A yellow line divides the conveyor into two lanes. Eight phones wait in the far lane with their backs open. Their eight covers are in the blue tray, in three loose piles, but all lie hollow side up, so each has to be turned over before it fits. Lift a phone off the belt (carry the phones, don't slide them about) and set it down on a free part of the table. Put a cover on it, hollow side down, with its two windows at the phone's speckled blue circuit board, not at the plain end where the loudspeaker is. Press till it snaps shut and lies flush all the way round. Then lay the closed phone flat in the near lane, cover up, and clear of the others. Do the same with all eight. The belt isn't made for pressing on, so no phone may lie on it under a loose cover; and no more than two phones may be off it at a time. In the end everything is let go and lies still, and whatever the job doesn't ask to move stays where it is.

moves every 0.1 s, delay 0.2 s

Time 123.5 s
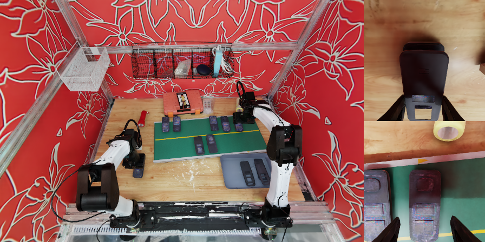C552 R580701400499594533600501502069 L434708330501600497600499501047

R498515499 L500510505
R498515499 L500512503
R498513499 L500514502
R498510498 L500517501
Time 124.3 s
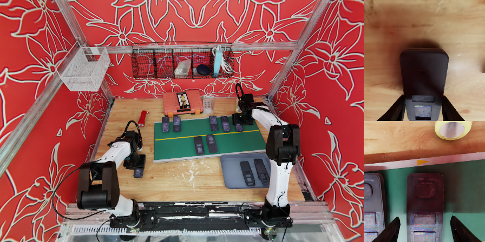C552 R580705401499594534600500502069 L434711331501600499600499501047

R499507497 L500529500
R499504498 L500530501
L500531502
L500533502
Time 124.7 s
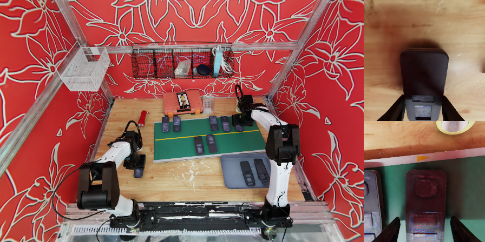C552 R580707400499594533600501502069 L434711331501600499600499501047

L500536502
L500538502
L500540502
L500500500
hold
L500502499
L500505499
R500500500500500500460 L500496499
R500500500500500500460 L500488499
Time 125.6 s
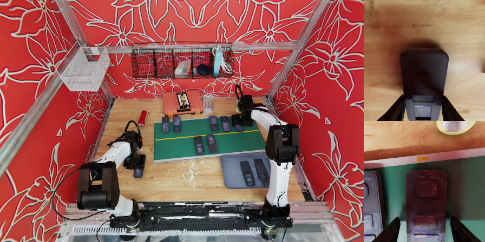C552 R580707400499594533600501502069 L434711331501600499600499501047

R500500500500500500460 L500474499
R499500500500500501460 L501461500
R499492499500500501460 L507453507
R499483499500500501460 L514451511503499500490
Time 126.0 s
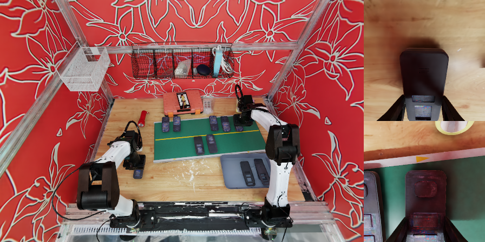C552 R580707400499594533600500501047 L434708330501600496600499501047

R498470497 L525463511
R498456496 L534473511500497500490
R492451489 L539484513500495500490
R485450481503499501490 L540492515500493500490
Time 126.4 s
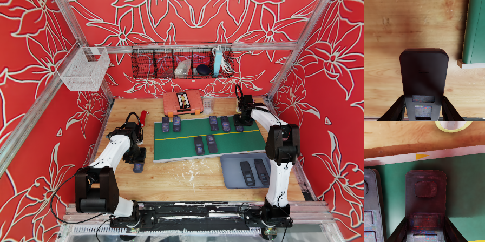C552 R580705399500595531600500501047 L440696334501600499600499499047

R479456469503499501490 L540495518500492500490
R476461464504498501490 L540495520501492500490
R477470462504499500490 L541494522502493499490
R479476465504500500490 L542495522503493499490
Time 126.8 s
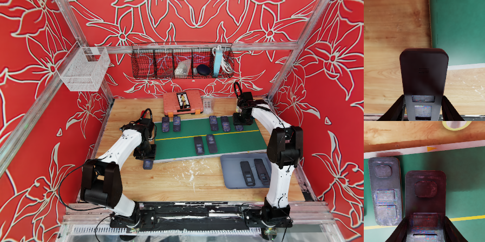C552 R574696391498595530600501504047 L452695338500600497600500501047

R480480467505501500490 L542495521502493499490
R480480470506501500490 L543495521502493499490
R480480471507501500490 L543495521502493499490
R479480472508501501490 L543495520502494499490
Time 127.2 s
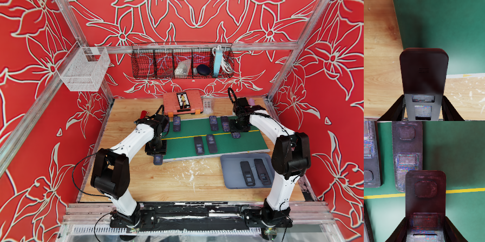C552 R566696377498596527600500506047 L465695344500600497600500503047

R480481472508501501490 L543496519501494499490
R480482472507502501490 L543496518501494499490
R479482472507502501490 L543496517501494499490
R479483472507502501490 L542497516501494499490
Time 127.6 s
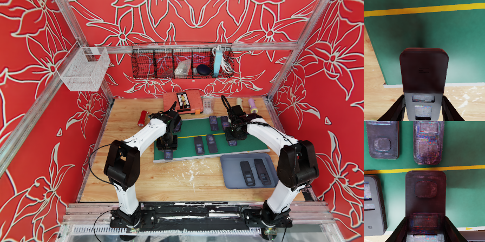C552 R559695365498596528600500508047 L478695350500600499600500506047

R480484470506502501490 L539498514501495499490
R481484470506503501490 L535500512500495499490
R481485470506503501490 L529502510500495500490
R482486469505503501490 L525503508500496500490
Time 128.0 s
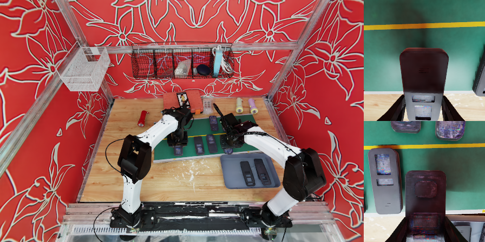C552 R551694354498596529599499510047 L489696355500600500600500508047

R482488468505503501490 L521504506500497500490
R482488468504503501490 L518505505
R481489469504503501490 L515506504
R480489470504503501490 L513507503
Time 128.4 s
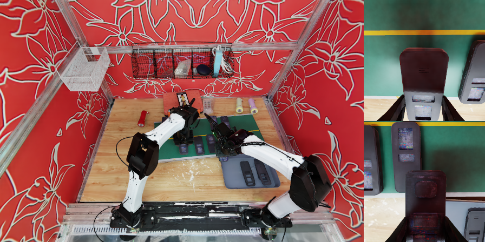C552 R543694342497595530599499512047 L495698358500600499600500510047

R479491472504503501490 L511506503
R478491473504504501490 L512506505502498498490
R476492476504504501490 L512507506502498498490
R474494479504503500490 L513508506502498498490
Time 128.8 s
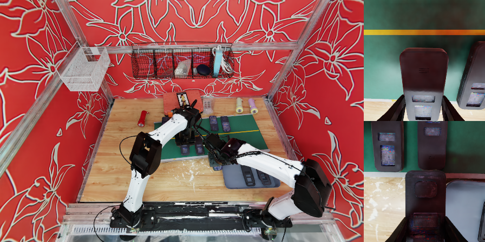C552 R533694332496595530599500515047 L496700357499600498599502510047

R470496484504503500490 L512509505
R466497488504503500490 L513509504
R464498491504502501490 L512506504502499498490
R464500492504501501490 L511504503
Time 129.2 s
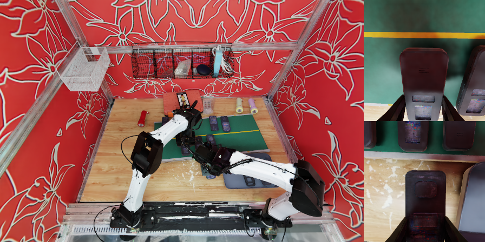C552 R523696323496595530599499516047 L497702358499600498599501511047

R470504494504501501490 L509503503
R474506495504502501490 L509503502
R480507498504502502490 L509503502
R483507501505502503490 L508502502
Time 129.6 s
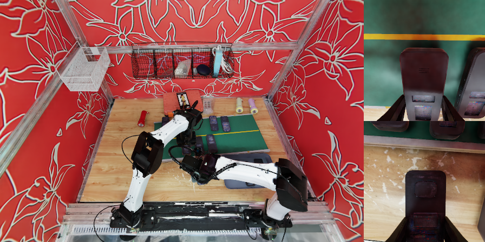C552 R514701317497595530598497518047 L498703359499600498599501511047

R487505503505502503490 L506500502
R490506503505501502490 L503498503
R495507503504501501490 L502496503
R498508502504501500490 L501497502
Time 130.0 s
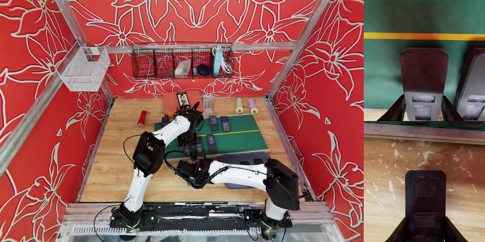C552 R510704316496595531598499518047 L499704358499600498599501512047

R499507503504501500490 L500498501
R498505503504501500490
R498504503503501500490
R498504503503501500490
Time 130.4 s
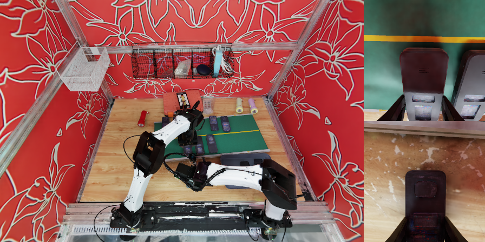C552 R509708315495595531598499518047 L500704359500600500599500512047

R499505502503500499490
R499505502503500499490
R500503502503500499490
R500500503503501500490
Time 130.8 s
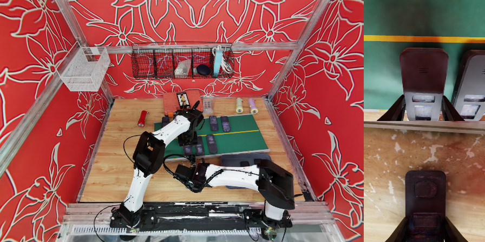C552 R508710315495595531598500518047 L500704359500600500599500512047

R501498504503501500490
R501497504503501499490
R502497504503500499490
R502497504503500499490
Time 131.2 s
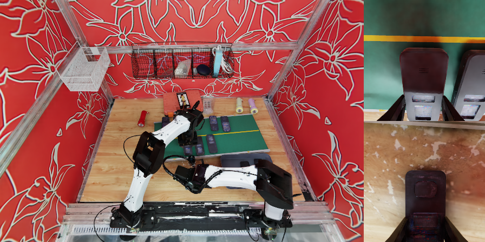C552 R508711314494595531598500518047 L500704359500600500599500512047

R502497503
R501497503
R501498501
R500498501
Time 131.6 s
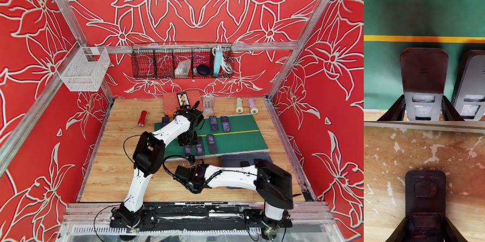C552 R508711315495594533598499518047 L500704359500600500599500512047

hold
hold
hold
hold
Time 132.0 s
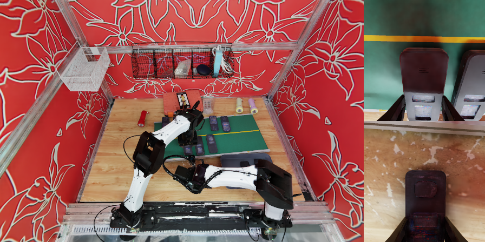C552 R508711316495594534598499517047 L500704359500600499599500512047

hold
R499498500
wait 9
R499500500 L501500500
R499502500 L501502500
R499503500 L501503501
R500505500 L501505501501500500490
R500507499 L501504502
R501508499 L501503501
R502510499 L501501502501500499516
R503512499 L501501502501500499516
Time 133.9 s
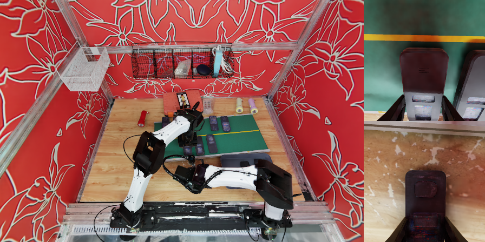C552 R507711316494594534598500517047 L499705359500600499599500512047

R504511499 L502501502501500499514
R504510498 L502500501
R504510498499500498521 L501492501
R504510498499500498521 L500484500
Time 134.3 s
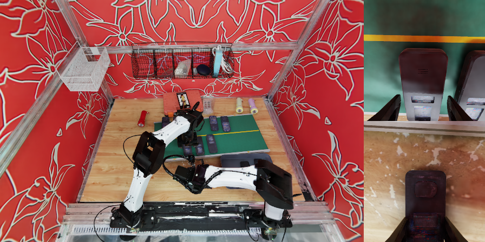C552 R507711316493594535598501517047 L500705359500600500599500512061

R505510498499500498519 L498470498
R505510498 L497458496
R504499498 L495459494501500495500
R502487499 L493467490500500490500
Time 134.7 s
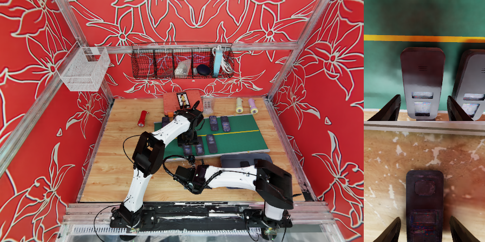C552 R508712316494594534598500517067 L500700359501600501599499512061

R502472499498501498500 L490476485499501484500
R500458500 L489482485498502479500
R509452501 L492484487499503475500
R522453500497501501500 L496481489501504472500
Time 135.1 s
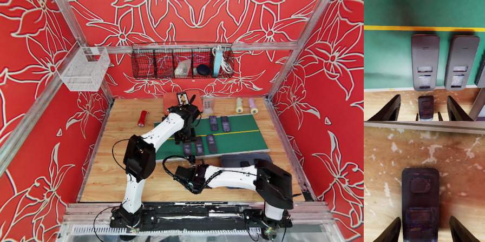C552 R508710315496594534598498518067 L497691355511599502599489512061

R538464500494502500496 L501482491503504473500
R545475500491503500500 L503482492503504474500
R551489500490503498500 L507488498503504481500
R552496497489502498500 L509493502502504488500
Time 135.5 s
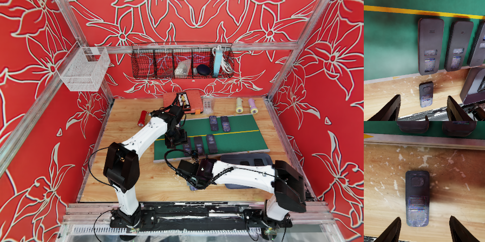C552 R512698316494594533599500517065 L491686349533594501594467513061

R549497496490501499500 L510497505501503493500
R547496496491500501500 L508500504500503496500
R545495497491500501500 L506501503500502497500
R545496497491500501500 L505501504500502497500
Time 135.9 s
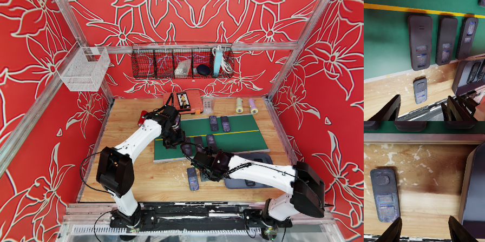C552 R530697318498597525599499512064 L492683349543590502590457510061

R544497497491500501500 L504502504
R545498495491499501500 L502502503
R544497495491498501500 L501503503
R544497495491498502500 L500503503
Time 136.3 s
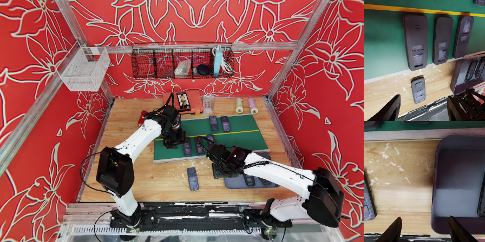C552 R545696319499598519600499508064 L493683349546589502589454508061

R543497494491498502500 L500501502
R543498493490498502500
R539499493490497501500 L500498501
R535501492489497502500
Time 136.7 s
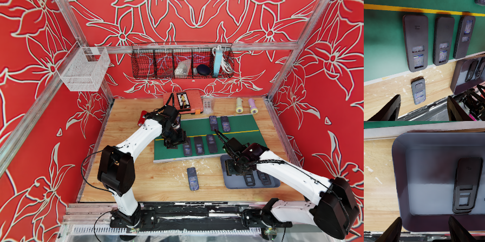C552 R560696321500599512600499504064 L494684349546589501589454509061

R529503492491496502500
R524505492493496503500
R517506492495496503500
R513507493496497503500
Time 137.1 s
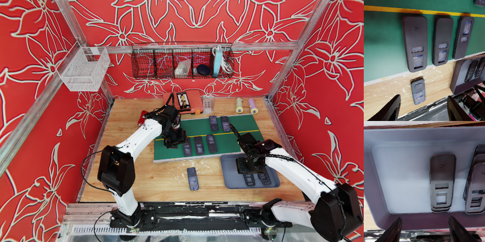C552 R572697321502600504600498503064 L494684349546589501589454509061

R508506495498498503500
R505507498499499504500
R503506499499499504500
R502506500499500504500
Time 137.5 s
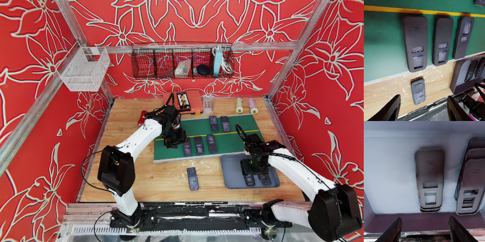C552 R576700320502600501600498505064 L494684349546589501589454509061

R501506499499500504500
R500507499498500504500
R500508498498500503500
R500508499498501503500
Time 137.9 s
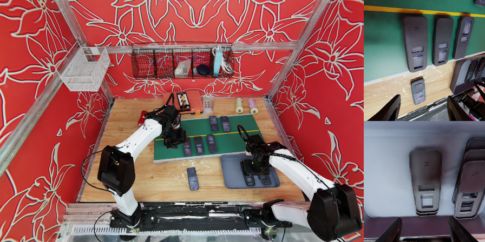C552 R578702320502600501600498506064 L494684349546589501589454509061

R500505498498501503500
R499502499499501503500
R498501499499501503500
R498500498499501503500
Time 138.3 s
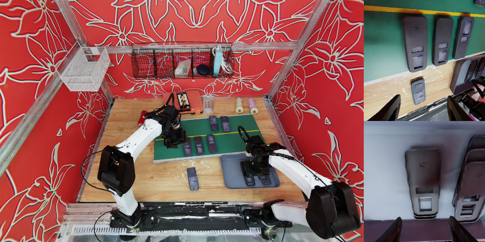C552 R579704320502600500600498506064 L494684349546589501589454509061

R498500497498501503500
R498500497498501503500
R498500497498501503500
R498500497
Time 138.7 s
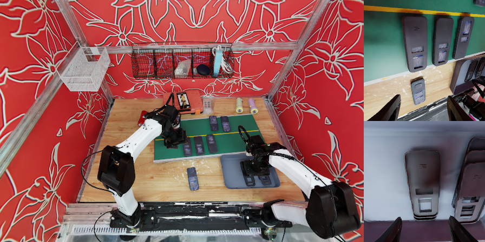C552 R579704320501600500600499505064 L494684349546589501589454509061

R498500497
R499500498
hold
hold
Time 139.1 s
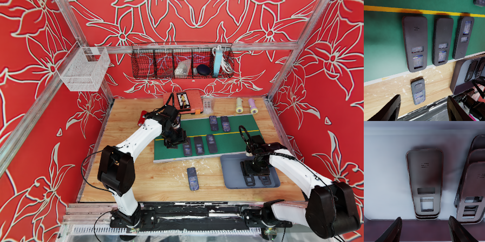C552 R578704320499600499600501505064 L494684349546589501589454509061

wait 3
R501504501501499500500
R501509501
R501512501501498500500
R501513502502497500500
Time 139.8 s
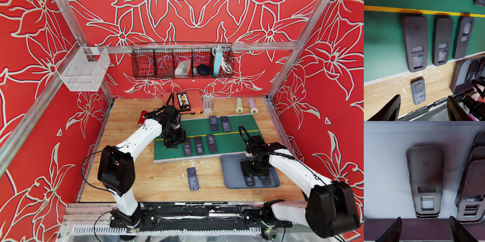C552 R579705319499600498600501505064 L494684349546589501589454509061

R501511505503497500500
R501510506503497500500
R501510506503498500500
R501510505503498500500
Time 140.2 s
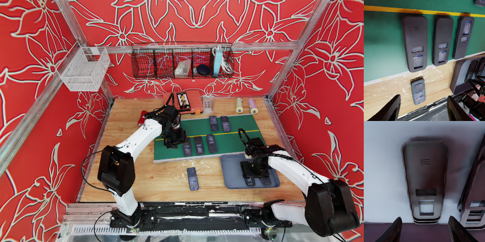C552 R579708318499600497600502508064 L494684349546589501589454509061

R501510504503498500500
R501510505502498500500
R501507505
R500504505
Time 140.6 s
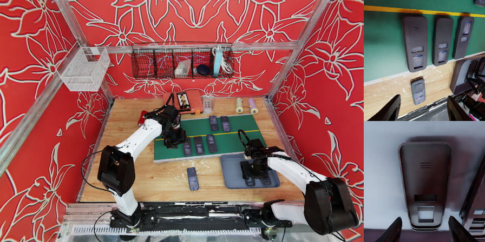C552 R579711319499600498600502509064 L494684349546589501589454509061

R500502504
R500501503
R500501503
R500501502
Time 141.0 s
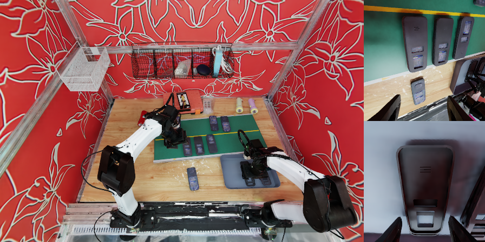C552 R579712319498600498600502510064 L494684349546589501589454509061

R500501502
hold
hold
hold
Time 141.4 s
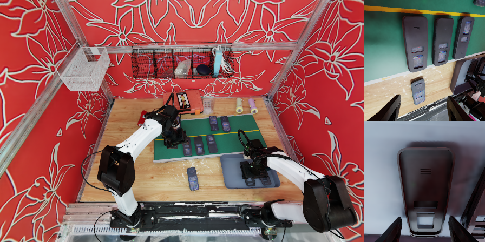C552 R579712320498600499599502510064 L494684349546589501589454509061

hold
hold
R500500499500500500460
R500500499500500500460
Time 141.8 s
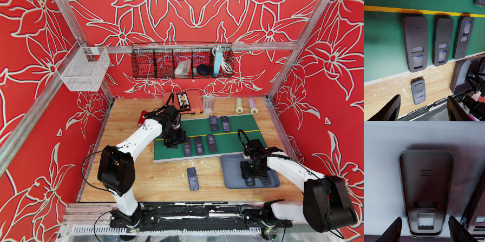C552 R579712320498600499599502510064 L494684349546589501589454509061

R500500500500500500460
R500500500500500500460
R500500500500500500460
hold
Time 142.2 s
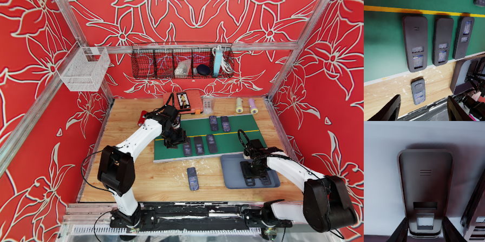C552 R579712320498600499599502510046 L494684349546589501589454509061

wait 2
R500491500
R500483499
R500474499500500505490
R499467501501500509490
R495459504501500516490
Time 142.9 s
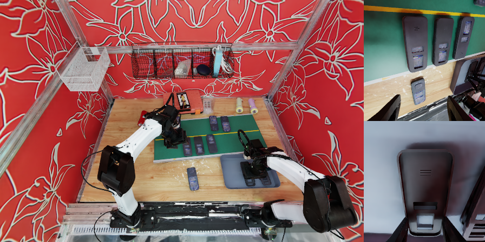C552 R579710319498600498599502510046 L494684349546589501589454509061

R489455503500499521490
R479460503499499524490
R471466502499498525490
R466474502498498528490
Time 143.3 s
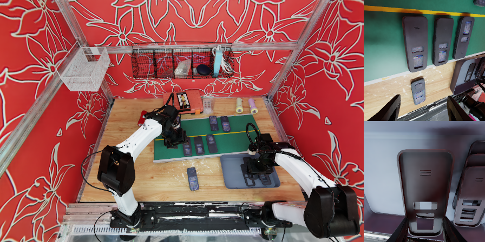C552 R580701321486599500599514507046 L494684349546589501589454509061

R465478504498499530490
R461480509499499531490
R456479512500499532490
R452477516501500532490 L502499499501500495515
